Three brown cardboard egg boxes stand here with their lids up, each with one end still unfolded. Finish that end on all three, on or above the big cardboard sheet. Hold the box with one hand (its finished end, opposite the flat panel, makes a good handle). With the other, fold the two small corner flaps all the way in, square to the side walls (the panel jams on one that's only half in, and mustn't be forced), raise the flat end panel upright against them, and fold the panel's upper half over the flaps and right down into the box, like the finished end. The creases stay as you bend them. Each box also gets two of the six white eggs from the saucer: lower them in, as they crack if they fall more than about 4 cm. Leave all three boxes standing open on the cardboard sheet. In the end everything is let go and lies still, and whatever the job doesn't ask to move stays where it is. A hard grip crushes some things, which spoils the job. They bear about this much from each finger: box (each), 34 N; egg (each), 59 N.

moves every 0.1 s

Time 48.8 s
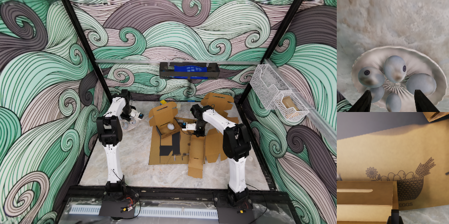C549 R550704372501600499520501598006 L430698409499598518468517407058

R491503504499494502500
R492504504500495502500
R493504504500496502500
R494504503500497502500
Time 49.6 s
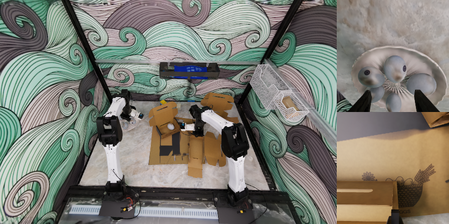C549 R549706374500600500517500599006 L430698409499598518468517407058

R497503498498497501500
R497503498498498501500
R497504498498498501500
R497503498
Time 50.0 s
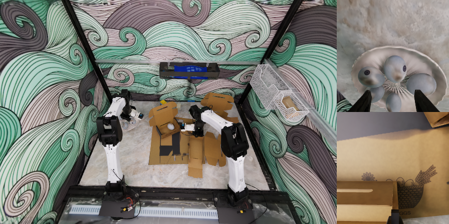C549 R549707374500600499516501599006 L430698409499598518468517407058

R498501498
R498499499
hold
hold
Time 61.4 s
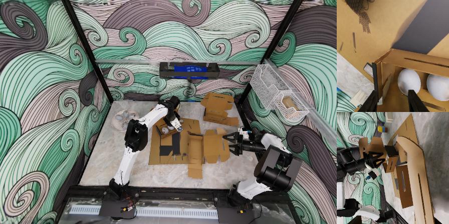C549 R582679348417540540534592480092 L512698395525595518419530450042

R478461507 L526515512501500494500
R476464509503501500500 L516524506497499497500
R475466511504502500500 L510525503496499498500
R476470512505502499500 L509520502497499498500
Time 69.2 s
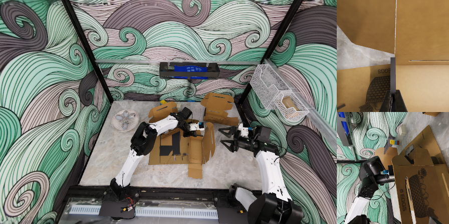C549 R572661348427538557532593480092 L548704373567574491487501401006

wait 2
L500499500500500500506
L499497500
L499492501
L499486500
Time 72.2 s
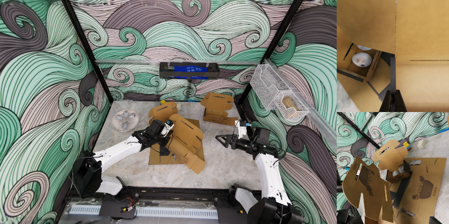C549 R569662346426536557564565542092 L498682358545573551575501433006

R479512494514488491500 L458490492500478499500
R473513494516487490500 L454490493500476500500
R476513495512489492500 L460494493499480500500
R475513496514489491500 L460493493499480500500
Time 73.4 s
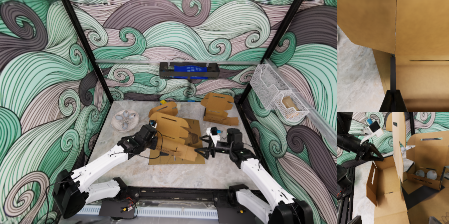C549 R540670340412534534543522588092 L478678353522574564595500468006

R480515500513493493500 L488498498501496501500
R485513500510495494500 L489498499501497500500
R489511502509497494500 L490498499501497500500
R490511501508497495500 L491498499
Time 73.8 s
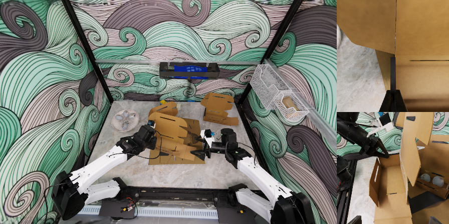C549 R534671339411535530536512592092 L476677353521573565595500470006

R490511501507497495500 L495499499
R491510501507498495500 L497501499
R492509501507498496500 L498501500
R495507501505499497500
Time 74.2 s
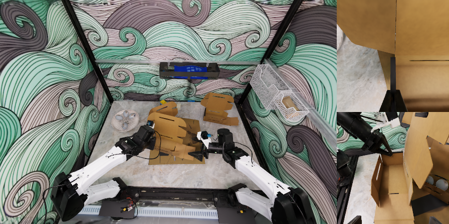C549 R531673338411537528532507594092 L475678353519573565596501471006

R495508502505499497500
R494508501505499496500
R494508500504499497500
R497506501503500498500
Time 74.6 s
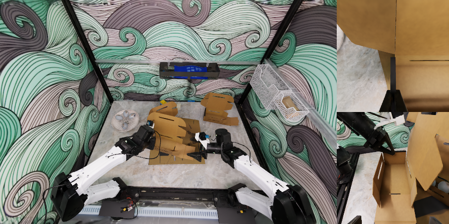C549 R529674338411537526530504595092 L475678353519573565596501471006

R499505503503501498500
R500505502502501498500
R500505502
R500505502
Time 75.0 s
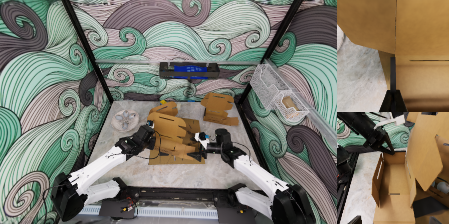C549 R529674338411538527530502595092 L475677353519573565596501471006

R499504501
R500504500
R500503500
R501503499
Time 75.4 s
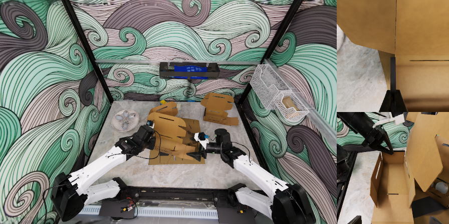C549 R529674339412538528530501595092 L475677353519573565596501471006

R501503499
R500503499
hold
hold
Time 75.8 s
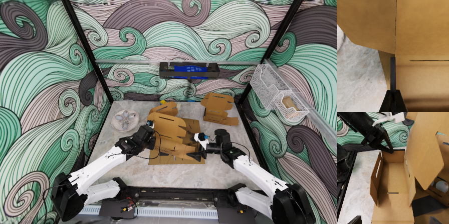C549 R529675339412538528531501595092 L475678353519573565596501471006

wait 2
R494504499500501500500
R488508499
R479512504
R476513511
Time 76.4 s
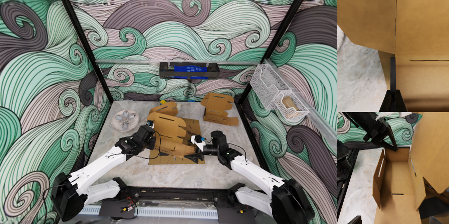C549 R524679337412540525528501596092 L475678353519573565596501471006

R482506513501504501500
R483501513502504502500
R483496513502504503500
R485496511501503503500
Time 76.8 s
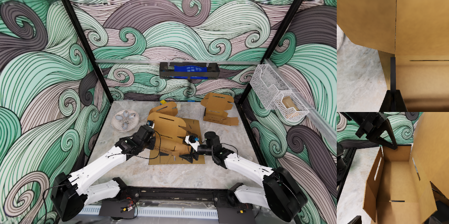C549 R519683339412541526529501596092 L475678353519573565596500471006

R487495510501503502495
R488490510502503503495
R487489510502502503491
R487488510502502503491
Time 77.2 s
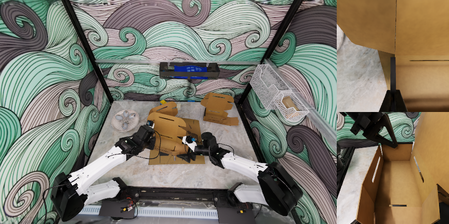C549 R516685340413541527530501595083 L475678353519573565596501471006

R489486510502502503491
R489485509502502503491
R489485509502502503491
R489486509502502503491
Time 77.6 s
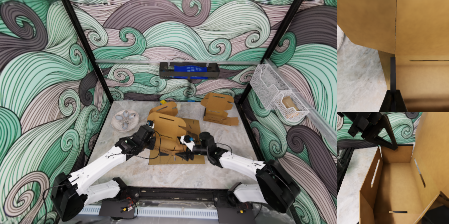C549 R513684341413541527530501595071 L475678353519573565596501471006

R489486509502502503491
R490485510502502503491
R492485509501502503491
R493486509501502503491
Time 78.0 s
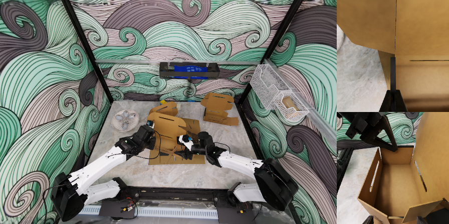C549 R512684341413541527530501595059 L475678353519573565596501471006

R495487508501502503491
R495487507502501503491
R496487507502501502491
R496487507502501502491
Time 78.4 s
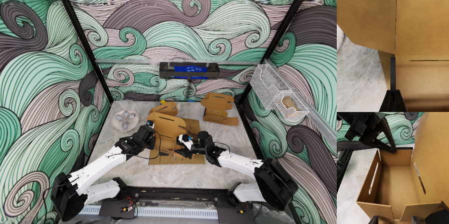C549 R511683342413540528531500595045 L475677353519573565596500471006

R496490505501501502491
R498495502500501501491
R500500500499500500491
R500500500500500500493
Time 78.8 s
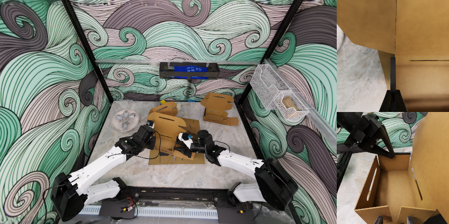C549 R510681343412539529531500595032 L475677353519573565596500471006

hold
hold
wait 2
R504498498507497499500
R508496495514495497500
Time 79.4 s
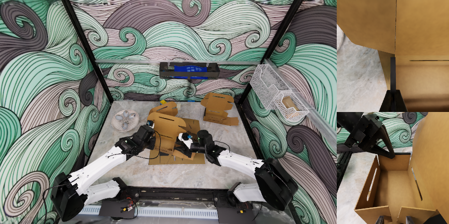C549 R510681343412538529531498595031 L475677353519573565596500471006

R522494490521492496500
R534492484525490495500
R544498480523489494495
R545503477521489493495
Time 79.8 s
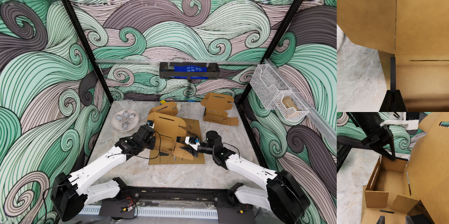C549 R520675341412533534526474593028 L475677353519573565596500471006

R542510474517488493491
R542517472515488493491
R541520471515488493494
R541523470514487493500
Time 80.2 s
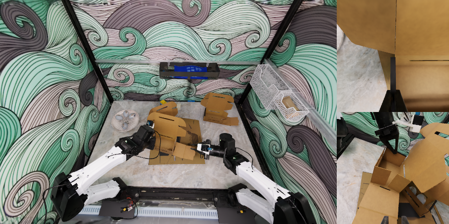C549 R535675338412531536520455587019 L475677353519573565596500471006

R526520473509488495500
R521528474510487496495
R519538474511487496495
R522541477512489496492
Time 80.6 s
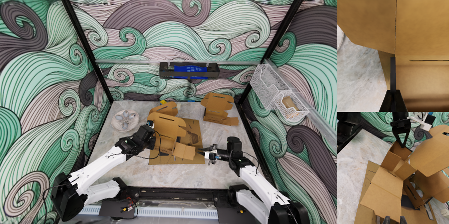C549 R544682334411531534512443582013 L475677353519573565596500471006

R510543483516488497494
R497544487520486497500
R493537490518488498500
R481524498522490498500 L501500500
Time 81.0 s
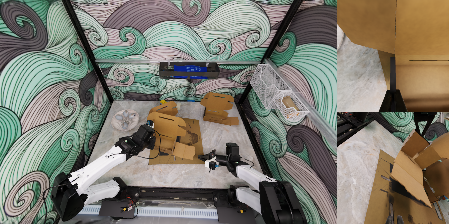C549 R545697332410532529502436577007 L475677353519573565596500471006

R471511506527491498500
R469508508525493497500
R469503514525498497500 L502500499500501500500
R466495517527500498500 L503501499500502500500
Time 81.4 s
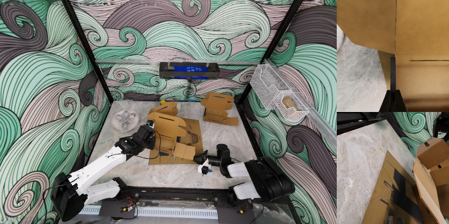C549 R534702333408530525491421561007 L475677353520573565596500471006

R468495515523501498500 L504500500
R474489514524502497500 L505500500500503500500
R479480515527502496500 L507501499499504501500
R488474507525501489500 L508503499499506501500
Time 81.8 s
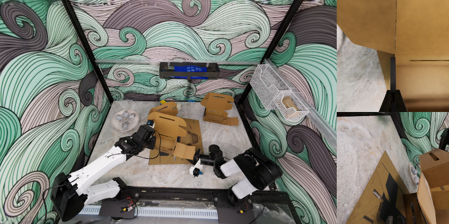C549 R524700335408528529486410541007 L476677353520573565595501469006

R497473500521500483500 L509505499499506501500
R502481495512501476500 L510509498499506500500
R504501492500502469500 L511512498498506500500
R507530489489503463514 L510519497498506501500
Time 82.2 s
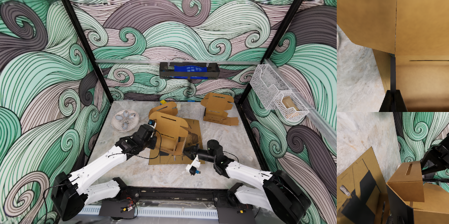C549 R519683336412532535474406521010 L478676354524572565594500465006

R511545488484504461514 L508525496497506502500
R515549487483504462527 L506531495497505502500
R516545488484503463519 L505532495497504502500
R519539488485502465528 L504533496498503502500
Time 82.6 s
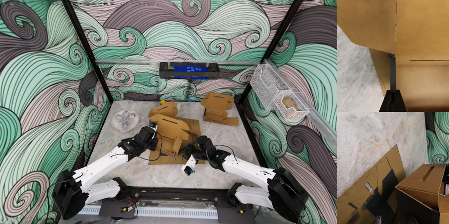C549 R518691335428562531447422533043 L479682354525573564593500463006

R521533488486500466519 L504532496498503502500
R525525486487499466527 L503532497498503501500
R527519484486498466518 L502531497
R526510483486498467521 L501530497
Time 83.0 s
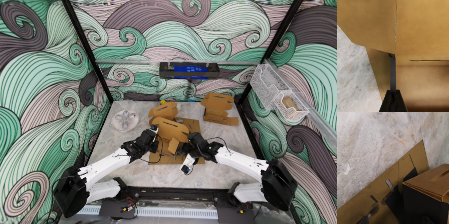C549 R521696334450584523427445542076 L480689354526572564593500462006

R523500484487497469512 L501529496
R517492486487496469507 L501528495498502502500
R510485489487495470500 L500528494497502502500
R501486493487495471500 L499525494497501503500
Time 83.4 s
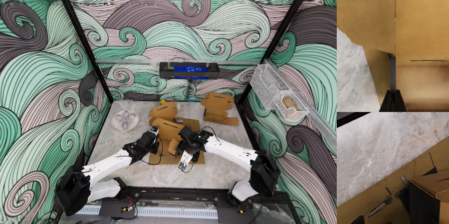C549 R524693334478597511415476546084 L480692355527571566593500462006

R492486496487494473500 L498524493496502503500
R485494498490494482500 L498522492495502503500
R479501500493494490500 L500520491495503502500
R480515498496496498500 L504518490495504501500
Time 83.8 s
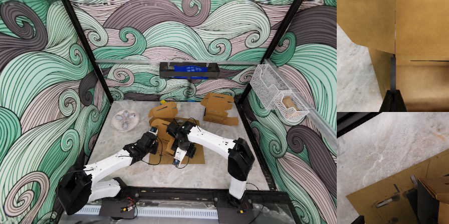C549 R522692335502600501410502544084 L478694355523571566594502465006

R481523498498497503500 L506515490495505500500
R482522498499497505500 L508513490495505499500
R482524500500498506495 L509510491496505497500
R482526501500498506495 L510507492497504496500
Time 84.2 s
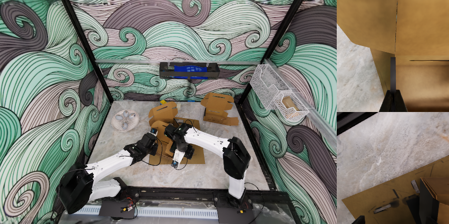C549 R521698335505600499410505542081 L476697354520574564593506464006

R482527501500499506491 L511504494498504496500
R485523503500499505493 L512499496499504495500
R483519505500499505491 L513496498499503494500
R482516506500500505491 L512494499500503494500
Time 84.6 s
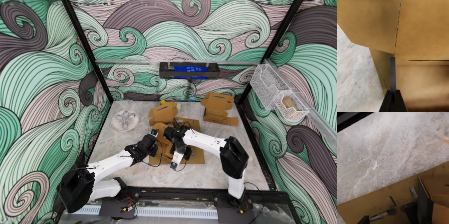C549 R519701334504600498409504542071 L476699353520575563593506463006

R481515507501500505491 L511494500500503495500
R479512509502500505491 L510494500500502495500
R478511509501500504491 L510494500500502495500
R480511509501500504491 L510494500500502495500
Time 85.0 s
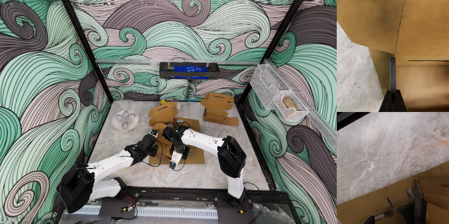C549 R518702335504600497409505541056 L477699353521575563593506463006

R480511509502500505491 L510494500500502495500
R481511508502500505491 L510494500500502495500
R483511508502500505491 L510494500500502495500
R485511507502500505491 L510494500500502495500
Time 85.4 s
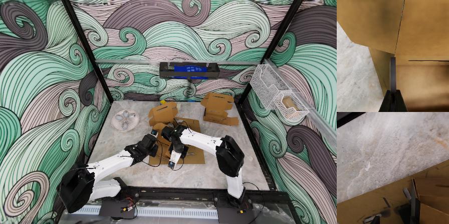C549 R516702335503600498409504541040 L477699353521575563593506463006

R486511506502500504491 L510494500500502495500
R487511505501500504491 L510494500500502495500
R489511505501500503491 L510494500500502495500
R490510504501500503491 L510494500500502495500
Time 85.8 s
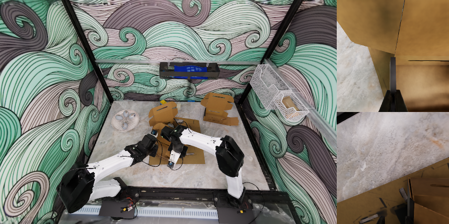C549 R515703336502600499409502541027 L477699353521575563593505463006

R492510503500500502491 L510494500500502495500
R492510503500500502491 L509494500500502495500
R493510504500501502491 L507494501501501496500
R493510505501501502492 L505494502501500497500
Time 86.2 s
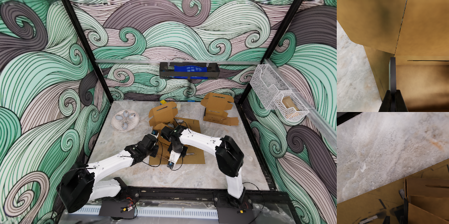C549 R514703336501600498409502541013 L478699352524575561592503461006

R493509505501501502495 L504494503
R493509505 L502494503
R493509505 L501495504
R493509505 L501495504
R506505499 L501495504
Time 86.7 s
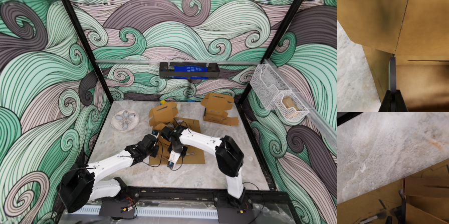C549 R514703335501600498409502541009 L479699352525575561592502461006

R519501492 L501495504
R518501492 L501495503
R517485492501500502511 L496498504
R516473494500500501511 L490501505503496504500
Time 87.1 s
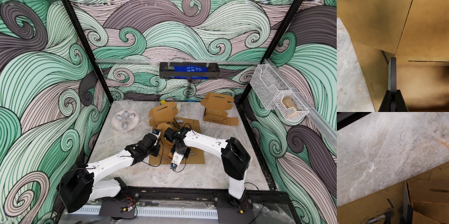C549 R519701334501600500409501542016 L483697352531573560591496458007

R515464492499499501525 L487503503502496505500
R513455492499499501519 L486506501501496506500
R505459495498498501528 L485508500500497507500
R497466497498498501518 L486510499499497507500
